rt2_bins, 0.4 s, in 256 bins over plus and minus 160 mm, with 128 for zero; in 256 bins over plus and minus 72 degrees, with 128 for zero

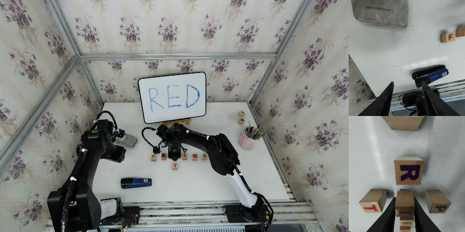R 288 34 27, -1 -1 -100, 100 0 -1, 30. L 231 316 141, 16 -4 -99, -26 -97 -1, 53. Camera -133 50 875, 65 -2 -76, -2 -100 1

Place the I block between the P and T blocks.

0 129 129 126 127 129 128 128 128 128 128 128 128 128 106
